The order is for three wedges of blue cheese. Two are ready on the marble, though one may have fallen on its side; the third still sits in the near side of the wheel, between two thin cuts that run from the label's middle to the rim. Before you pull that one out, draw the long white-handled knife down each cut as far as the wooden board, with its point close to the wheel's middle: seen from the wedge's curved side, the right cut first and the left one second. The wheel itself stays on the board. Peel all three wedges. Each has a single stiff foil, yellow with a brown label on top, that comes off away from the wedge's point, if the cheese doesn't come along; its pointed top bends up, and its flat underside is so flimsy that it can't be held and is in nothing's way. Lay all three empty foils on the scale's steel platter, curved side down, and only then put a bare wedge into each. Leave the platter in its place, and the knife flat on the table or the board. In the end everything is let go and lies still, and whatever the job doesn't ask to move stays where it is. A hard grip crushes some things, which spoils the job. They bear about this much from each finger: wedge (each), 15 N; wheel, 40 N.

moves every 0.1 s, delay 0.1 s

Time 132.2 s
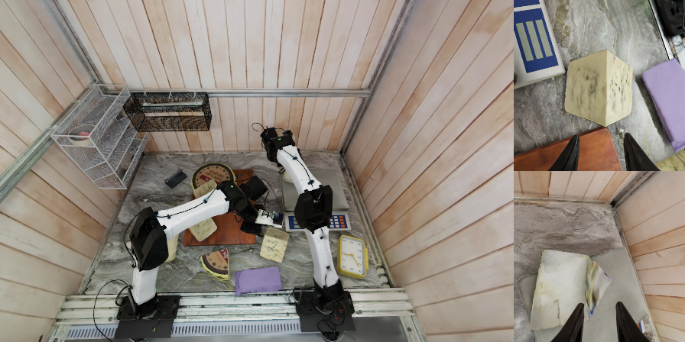C551 R546672409561567543579448469028 L506693335546587484471498404045

R499500502
hold
R499502500
R499502500
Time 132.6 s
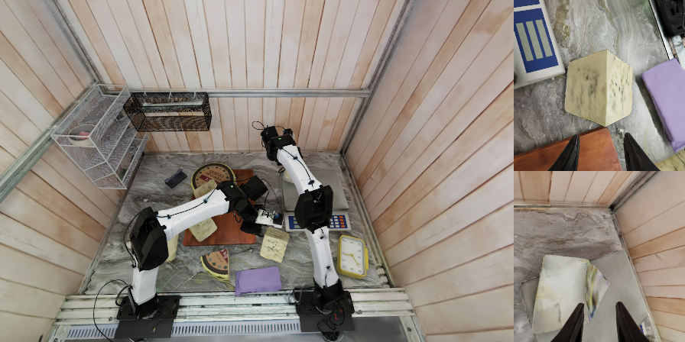C551 R546671410561566544579449467028 L506693335546587484471498404045

R499502499
R499502499
R499502500
R499502499
R499502499
R499502499
R499502499 L501508499500502500500
R499502500 L502515499501504500500
R499502499 L504522498501506500500
R499502499 L505526498501508500500
R500502500 L504523499501507499500
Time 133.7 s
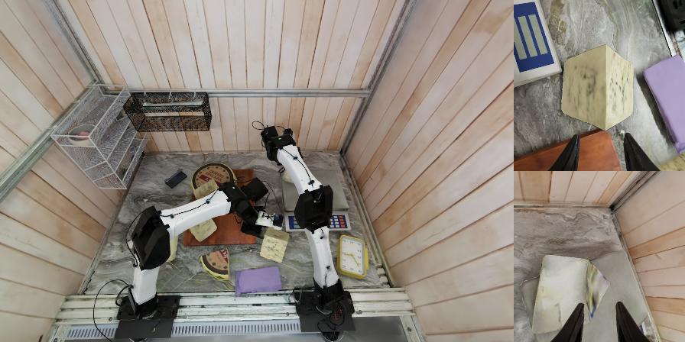C551 R546671410561566544579449467028 L506697335545588483469497405045

R500502500 L504518499501505499500
R500502500 L503514499501503498500
R500502500 L504513500501503497500
L503511500500502498495
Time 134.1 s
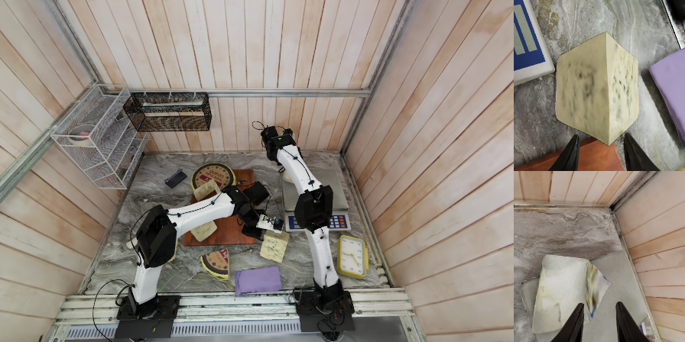C551 R546671410561566544579448468028 L506703335543588482466497406045

L503507499500502498495
L502503499500502498495
L502501499500502498495
L502501499501502498495
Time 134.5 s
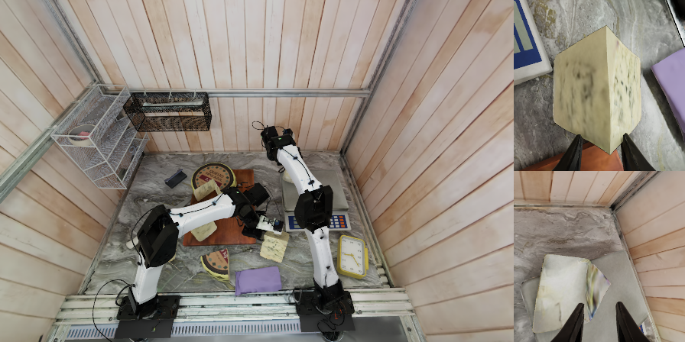C551 R546672410561566544580449468028 L506705335543588481466497406039

L502501499501502498495
L502501500500501498495
L501501500501501499495
L500501500501501499495
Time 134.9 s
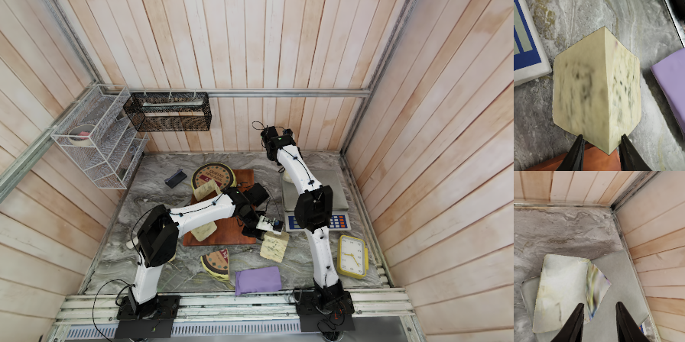C551 R546672410561566544579448468028 L506705335544588481465497406035

L498501501501501499509
L496501501
L495501502
L493501502
